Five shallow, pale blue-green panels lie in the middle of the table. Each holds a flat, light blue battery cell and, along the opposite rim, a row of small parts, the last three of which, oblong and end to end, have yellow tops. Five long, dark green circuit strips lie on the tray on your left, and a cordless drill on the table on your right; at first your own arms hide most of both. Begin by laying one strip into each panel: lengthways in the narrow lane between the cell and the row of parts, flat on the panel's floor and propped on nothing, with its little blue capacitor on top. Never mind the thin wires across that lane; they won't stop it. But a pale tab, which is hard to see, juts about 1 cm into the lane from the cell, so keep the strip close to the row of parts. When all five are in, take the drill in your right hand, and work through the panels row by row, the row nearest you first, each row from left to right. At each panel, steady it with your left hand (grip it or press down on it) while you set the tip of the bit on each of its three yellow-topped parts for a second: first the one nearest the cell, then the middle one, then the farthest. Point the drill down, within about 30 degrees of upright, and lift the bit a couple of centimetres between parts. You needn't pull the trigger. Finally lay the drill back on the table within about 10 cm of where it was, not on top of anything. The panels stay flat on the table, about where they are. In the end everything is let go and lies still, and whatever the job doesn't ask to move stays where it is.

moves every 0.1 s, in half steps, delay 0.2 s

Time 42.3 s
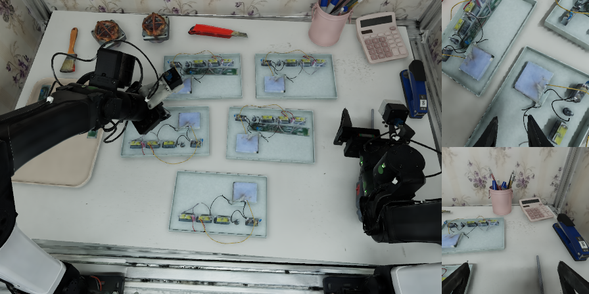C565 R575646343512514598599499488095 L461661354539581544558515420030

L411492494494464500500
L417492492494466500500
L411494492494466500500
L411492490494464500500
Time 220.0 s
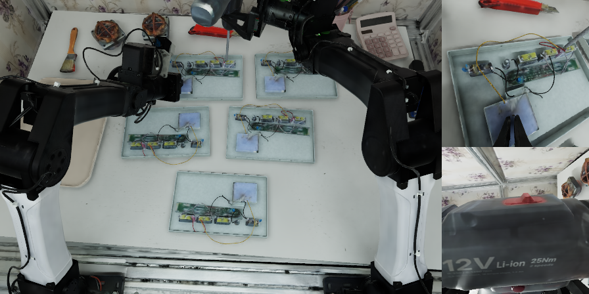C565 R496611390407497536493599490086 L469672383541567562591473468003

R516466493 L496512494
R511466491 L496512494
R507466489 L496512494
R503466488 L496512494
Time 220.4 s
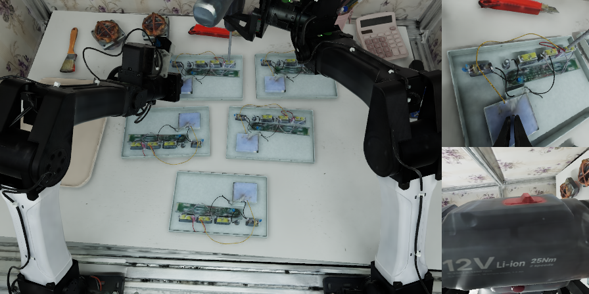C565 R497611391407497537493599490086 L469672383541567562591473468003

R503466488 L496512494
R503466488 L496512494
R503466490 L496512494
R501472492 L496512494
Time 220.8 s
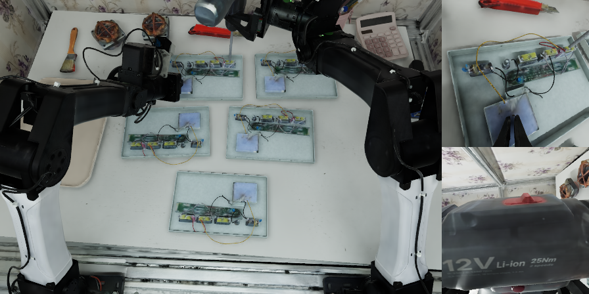C565 R497611391407497537493599490086 L469672383541567562591473468003

R502484496 L496512494
L496512494
R500510502 L496512494
R498512504 L496512494
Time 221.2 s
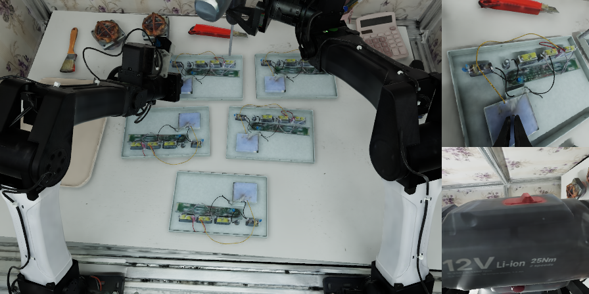C565 R498606389407495537492599493086 L469672383541567562591473468003

R498512504 L496512494
R498518504 L496512494
R498524506494500498490 L496512494
R498530506494500498490 L496512494
R501534508492500499490 L496512494
R499540508492500499490 L496512494
R499546510490500497490 L496512494
R499548510490500497490 L496512494
R497550512490500497490 L496512494
R497554512490500497490 L496512494
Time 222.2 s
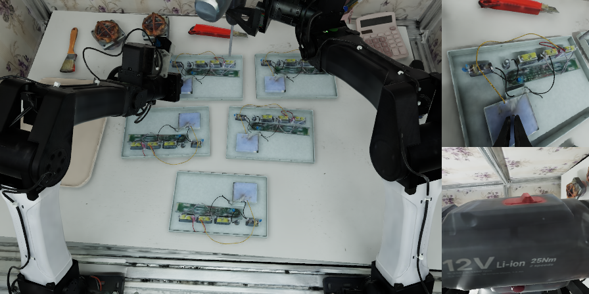C565 R498606389407495537492599493086 L469672383541567562591473468003

R497558514488500497490 L496512494
R497562514488500497490 L496512494
R497566514488500497490 L496512494
R497568516486500497490 L496512494
R497572516486500497490 L496512494
R495574518486500497490 L496512494
R495576518486500495490 L496512494
R495576518486500495490 L496512494
R497572516488500497490 L496512494
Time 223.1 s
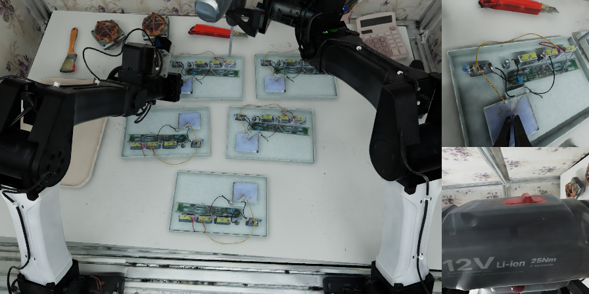C565 R498607389407496537492599492086 L469672383541567562591473468003

R497568516488500497490 L496512494
R497560514490500497490 L496512494
R497552512492500497490 L496512494
R499546512492500497490 L496512494
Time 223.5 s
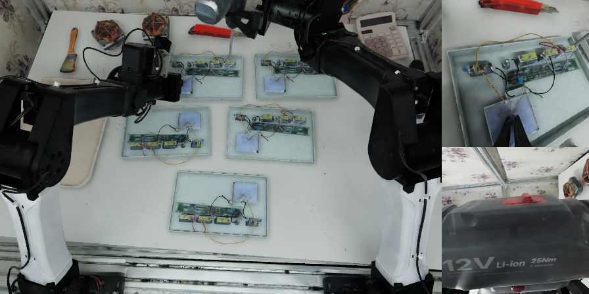C565 R498608389407497537493599491086 L469672383541567562591473468003

R499540510494500498490 L496512494
R499538510494500498490 L496512494
R499538510494500498490 L496512494
R499538510494500498490 L496512494
R499538510494500498490 L496512494
R499538510494500498490 L496512494
R499538510494500498490 L496512494
R499534510494500498490 L496512494
R498526506 L496512494
R500500500500500500490 L496512494
L496512494
L496512494
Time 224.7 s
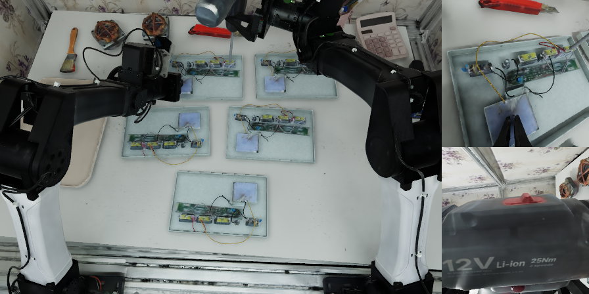C565 R498611390407498537493599489086 L469672383541567562591473468003

L496512494
L496512494
R500502500 L496512494
L496512494
L496512494
L496512494
L496512494
L496512494
L496512494
R503460488508500501490 L496466494
R506418477516500505490 L496418494
R506420477514500505490 L496420494
R506422477514500503490 L498422502
R506422477514500503490 L506420522518500495500
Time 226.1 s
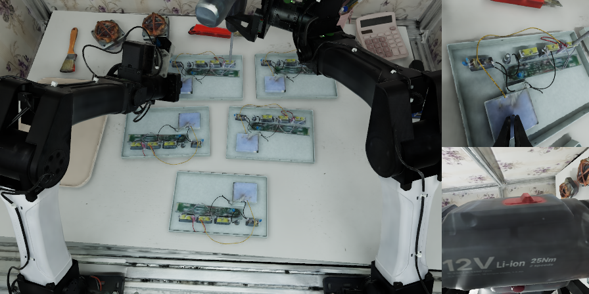C565 R498611390407498537493599489086 L468672380539572557592473471003

R506422477514500503490 L510420531522500492500
R506422477514500503490 L511418535525500492500
R506422477514500503490 L513412541529500492500
R514414475516502505490 L515392543529502492500
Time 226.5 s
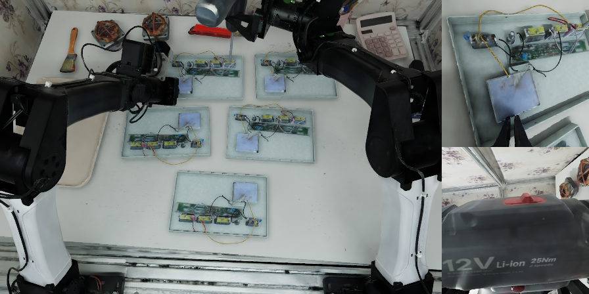C565 R498611390407498537493599489086 L466674376536578551593474474003

R524414474518504505490 L517380541527502492500
R549436480517508507490 L539386535523504492500
R569464489514514505490 L560410522516506495500
R570488497510514505490 L565440509510506495500
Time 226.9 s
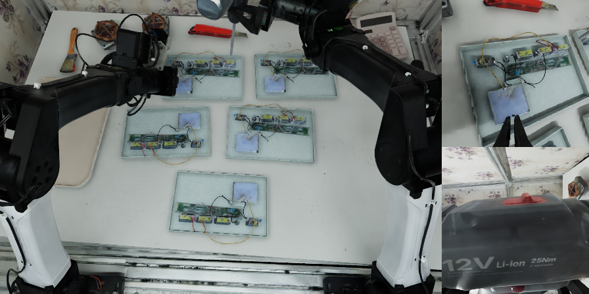C565 R500601387408494538492599494086 L467663380538572558592474472003

R572500503506516506490 L584464502508508497500
R570498501509516507490 L592480501506508498500
R562490495509516507490 L587486506508506497500
R564480491513516507490 L591498511508506495500
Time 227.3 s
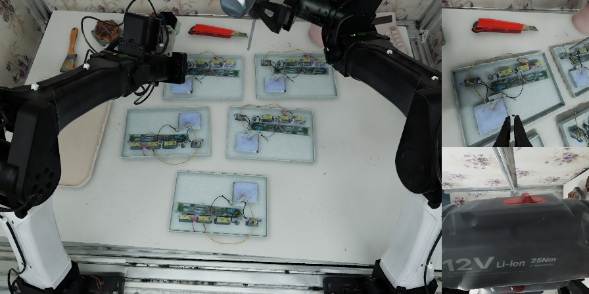C565 R512601386411492544490600498086 L476654381540569560591474469003

R565470489517518507490 L591516509504504498500
R563468489519518507490 L587522512504504498500
R568474493517518507490 L593520511504506498500
R574486499515520509490 L595520511506506496500
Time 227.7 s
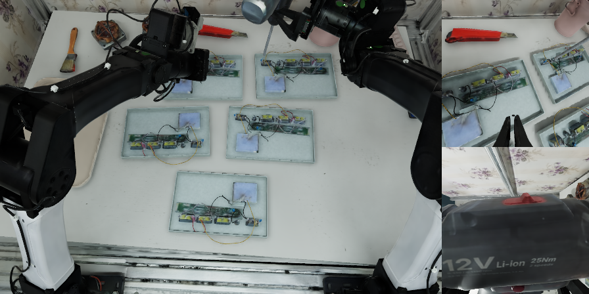C565 R522603384414491550489599499086 L489651382543567560590474464003

R568496501513520507490 L587518512506504496500
R567510505509520507490 L589528508506504496500
R565518509507520508490 L593530509506506496500
R561516510507518508490 L589528512508506495500
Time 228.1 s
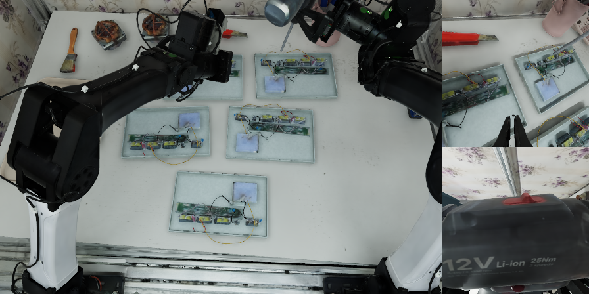C565 R533602383418487556487599505086 L502652382546566559588474461003

R541506509506514506490 L591532511508506495500
R521500509506510506490 L589536510508504495500
R507500510504508504490 L585534510508504495500
R501502508502506504490 L563530507506504496500
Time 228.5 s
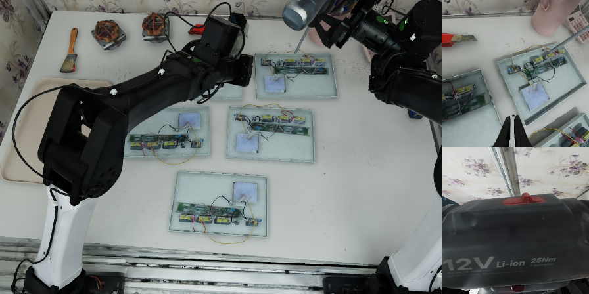C565 R542604383422485561487599507086 L514656382548565559587474458003

R501506510500506504490 L555526506506504496500
R501506510500506504490 L549524506506502496500
R501508510500506504490 L549524508506502496500
R501510510498506504490 L545528507506502498500
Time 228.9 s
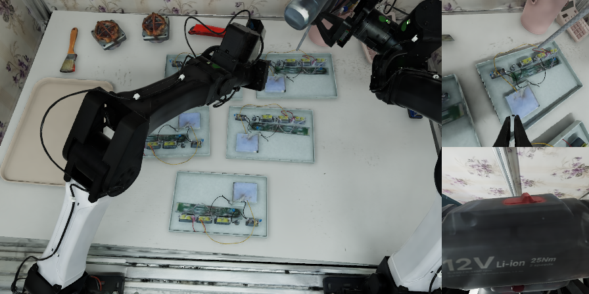C565 R542603383423484561487599509086 L522659383550564558586473456003

R499512508 L544528501504504498500
R501514508 L542528499
R500514506 L538526499
R500514506 L534526502
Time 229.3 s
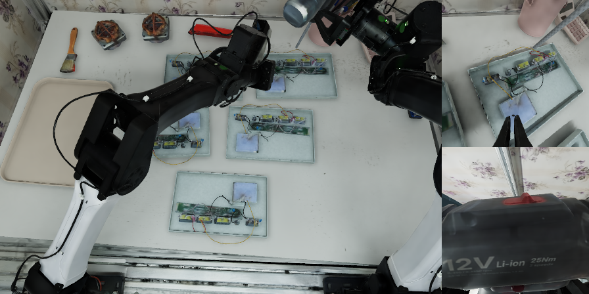C565 R542603384425482563485598511086 L526661384550563559586473456003

R500514504 L534530500
R500514504 L530528498
R500512504 L526526496
R500510502 L522524496
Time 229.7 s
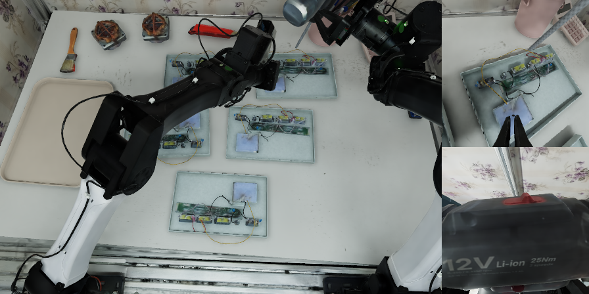C565 R542603384425482564485598511086 L529662384550563559586473456003

R500506502 L520520499
L520522499
L520522499
L518520499
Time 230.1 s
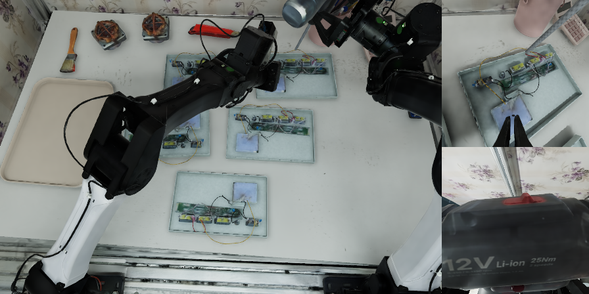C565 R542604385425482564485598509086 L529662384550563559586473456003

L514510499
L508494503506502496500
L505484508506500496500
L500488506
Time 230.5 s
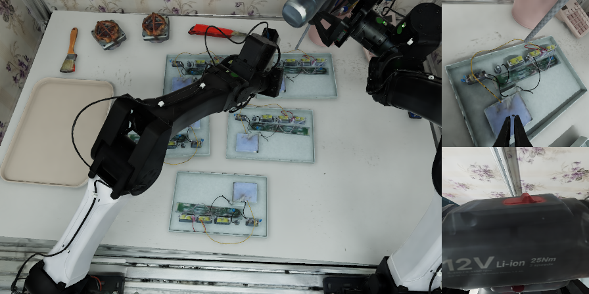C565 R542604385425482564485598509086 L531667383550564558585474455003

L498494502
L498496500
hold
hold
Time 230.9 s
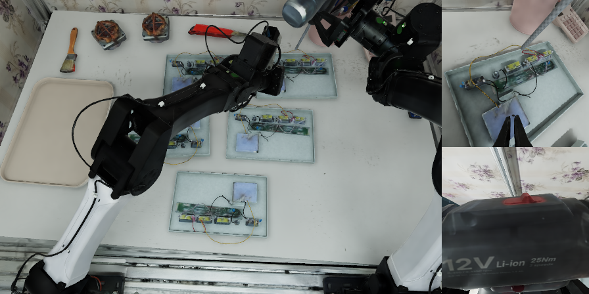C565 R542604385425482564485598509086 L532665384552562559585473454003

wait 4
R494504500 L498514498
R490508501498498500490 L498524496
R488512501 L498534496500498502500
R488510499 L498532496
R490510501 L498530500
R492510501498498500490 L498534498
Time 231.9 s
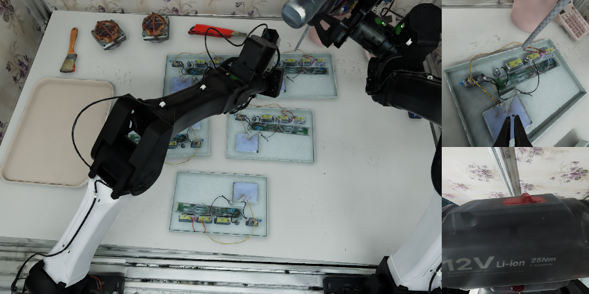C565 R542605385425483564485598508086 L532667384551562560585473455003

R494512500 L498540496
R494512500 L496546494
R494510500498498500490 L498548494496498504500
R494510500 L496550494496498504500
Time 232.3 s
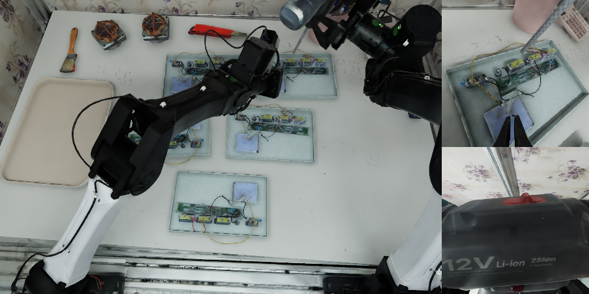C565 R541607385425484564485599507086 L532667384551561561585474455003

R494506500 L498548494496500504500
R494502498 L498546494494500504500
R494500498 L498542494494500504500
R496496496 L498540494494500504500
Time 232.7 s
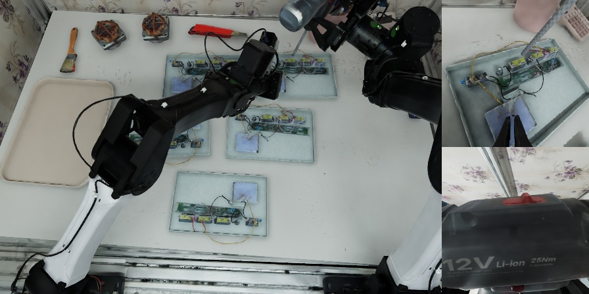C565 R541609386425485564485599506086 L531669384551560561585474455003

R494496496 L498536494
R494496496 L500536494
R496496496 L500532494
R496496496 L500520496
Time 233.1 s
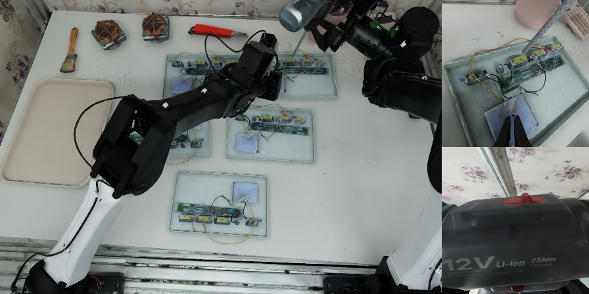C565 R541609386425485564485599505086 L531671384550561561586474455003

R496496496 L498516496
R498496498 L498516496
R500496498 L498516496
L498516494
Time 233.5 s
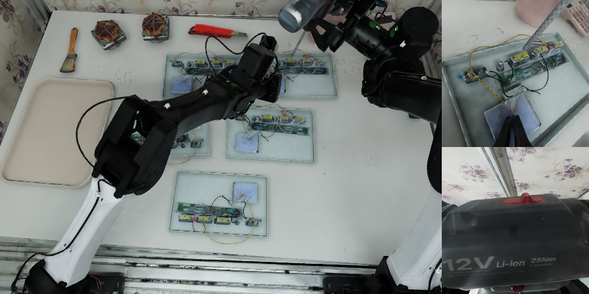C565 R541609386424485563485599506086 L531672384550561561586474455003

L498514494
L498514494
L498514494
L498514494
L496514494
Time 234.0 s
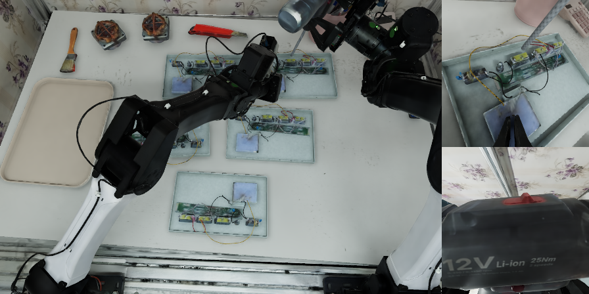C565 R540609385424484563485599506086 L532672384550561561586474455003

L496514494
L496514494
L496514494
L496514494
L496512494
L498510496
L498510496
L498510496
R500506502498500500490 L498510496
R500512502496500500490 L498510496
R500518502494500500490 L498510496
R500518502494500500490 L498510496
R500524504492500501490 L498510496
R500528506492500501490 L498510496
R500532506490500501490 L498510496
R501536508490500501490 L498510496
R501538508490500501490 L498510496
R501538508490500501490 L498510496
R501536508490500499490 L498510496
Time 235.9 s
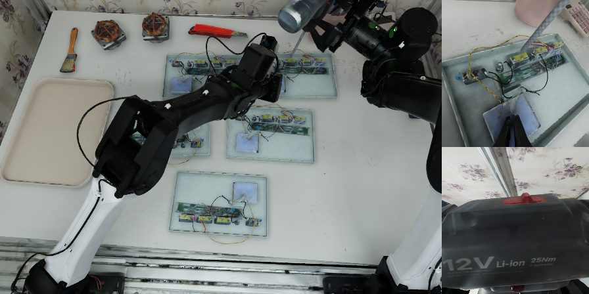C565 R540610386424485563484599505086 L532672384550561561586474455003

R500534506490500499490 L498510496
R500534506492500499490 L498510496
R501536508490500499490 L498510496
R501540508490500499490 L498510496
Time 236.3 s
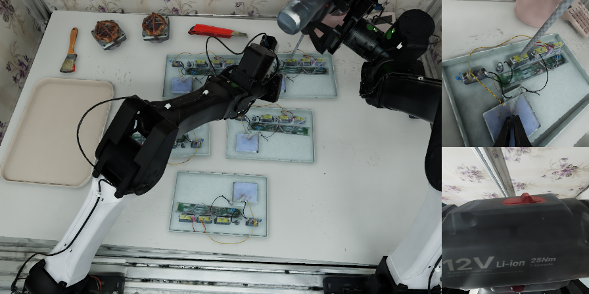C565 R540611386424485563484599504086 L532672384550561561586474455003

R501538508490500499490 L498510496
R500536506490500499490 L498510496
R500530506492500501490 L498510496
R500532506492500499490 L498510496
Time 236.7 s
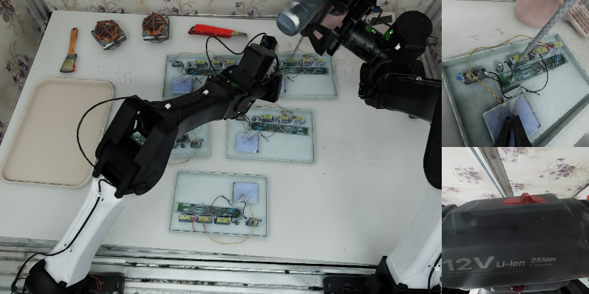C565 R540613387424486563484599502086 L532672384550561561586474455003

R500526504492500499490 L498510496
R500520504494500500490 L498510496
R500520504 L498510496
R500520504 L498510496
R500520504494500500490 L498510496
R500520504 L498510496
R500518504 L498510496
R500518504 L498510496
R500500500500500500490 L498510496
L498510496
L498510496
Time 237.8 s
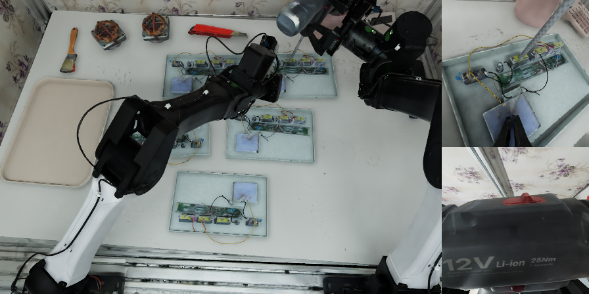C565 R540613387424486563484599503086 L532672384550561561586474455003

L498510496
L498510496
R500502500 L498510496
L498510496
L498510496
L498510496
L498510496
L498510496
L498510496
R501466490508500499490 L498510496
R500428478516500499490 L498510496
R500430478516500499490 L498510496
R501432480514500499490 L498510496
R501432480514500499490 L498510496
R501432480516500499490 L498510496
R517438483514504499490 L498510496
R529442484512506499490 L498510496
R535448487512508499490 L498510496
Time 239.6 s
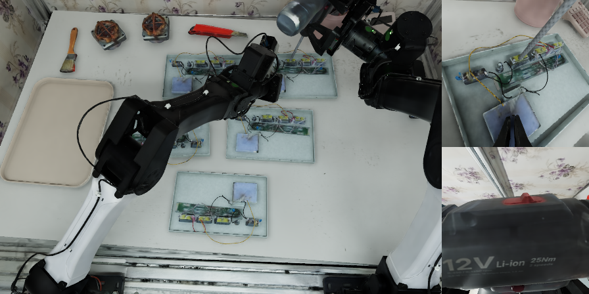C565 R540613386424486563484599502086 L532672384550561561586474455003

R533456490510508499490 L498510496
R527464490508506499490 L498510496
R519468489508504499490 L498510496
R515466489508504499490 L498510496
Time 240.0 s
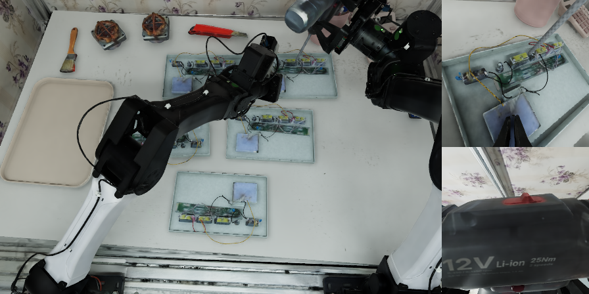C565 R545612387426486566484599503086 L532672384550561561586474455003

R513466491510504499490 L498510496
R515466491510504499490 L498510496
R517468491508504499490 L498510496
R518468493508504499490 L498510496
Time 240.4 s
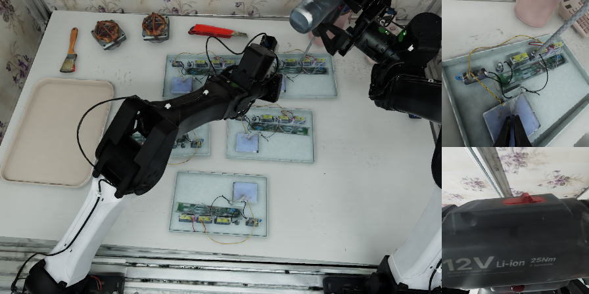C565 R547613387427487567484599503086 L532672384550561561586474455003

R515468491508504499490 L498510496
R509468489508502499490 L498510496
R503468490508502499490 L498510496
R501468490508500499490 L498510496
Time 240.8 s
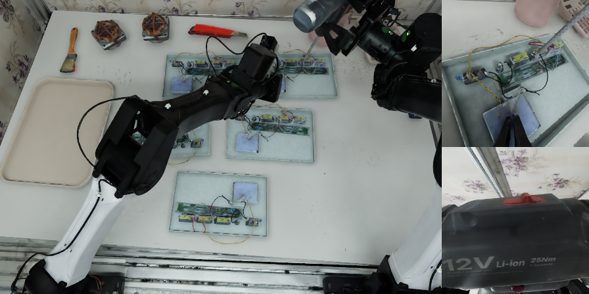C565 R549613387428486568484599503086 L532672384550561561586474455003

R501468490508500499490 L498510496
R501468490508500499490 L498510496
R501470492508500499490 L496510496
R502474494508500499490 L496510496
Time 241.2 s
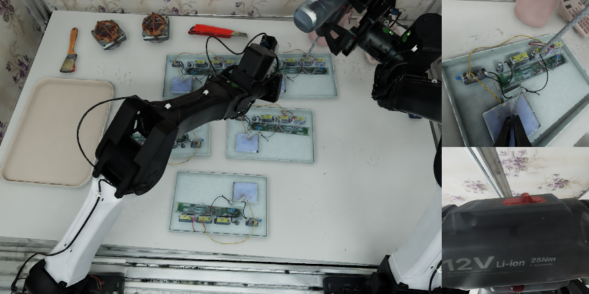C565 R549612387428486568484599503086 L532672384550561561586474455003

R502484496 L498510496
R500496500 L498510496
L498510496
L498510496
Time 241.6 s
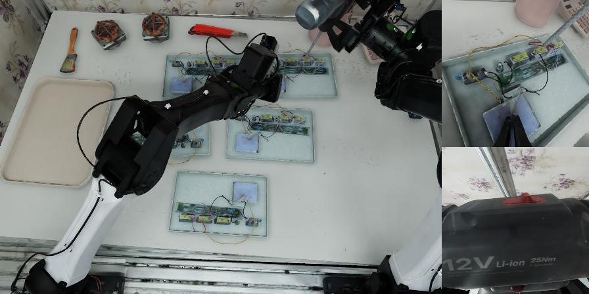C565 R550609386428485568484599506086 L532672384550561561586474455003

L498510496
L498510496
L498510496
R500504502 L498510496
R500504502 L498510496
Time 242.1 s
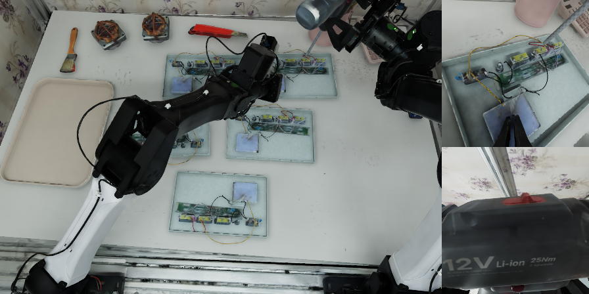C565 R550608386428484568484599507086 L532672384550561561586474455003

R500506502 L496510496
R500506504 L498510496
R502512504496500500490 L498510496
R504516506 L498510496
R504522506494502500490 L498510496
R507524508492502501490 L498510496
R505528510492502501490 L498510496
R505534510490502501490 L498510496
R503538512490500501490 L498510496
R503542512488500501490 L498510496
R503544512488500501490 L498510496
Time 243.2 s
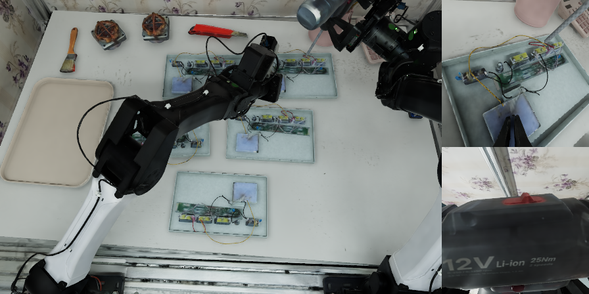C565 R550608385428484568484599507086 L532672384550561561586474455003

R503546514488502501490 L498510496
R501546514488500501490 L498510496
R501548514488500501490 L498510496
R503548514486500501490 L498510496
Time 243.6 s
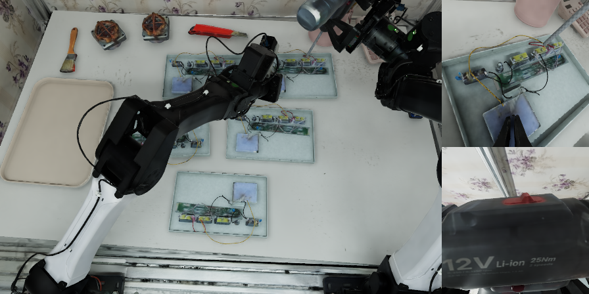C565 R550609386428484568484599506086 L532672384550561561586474455003

R503546512488502501490 L498510496
R501542512488500501490 L498510496
R501542512488500501490 L496510496
R501544512488500501490 L498510496
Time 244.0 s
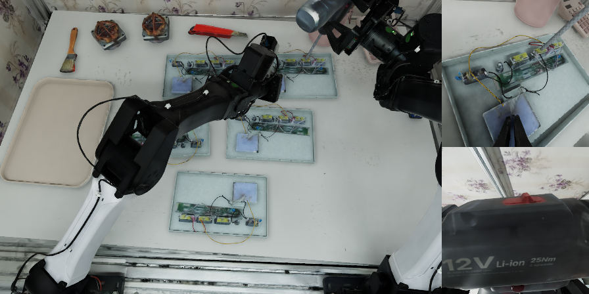C565 R550611386428485568484599505086 L532672384550561561586474455003

R501534510490500501490 L498510496
R501526508492500501490 L496510496
R500520506494502500490 L496510496
R500520506494500500490 L498510496
